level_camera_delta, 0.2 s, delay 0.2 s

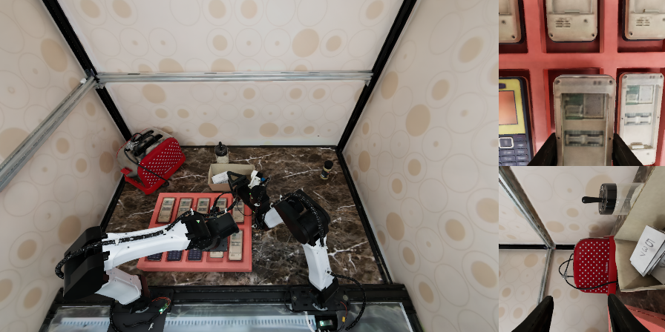R -76 738 553, -65 -3 76, -1 100 3, 55. L -114 797 300, 7 95 29, 100 -7 -2, 48. Camera 885, 0 77 64, 100 0 0

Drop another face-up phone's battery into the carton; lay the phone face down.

R500508498497499498501 L494505502502498504489
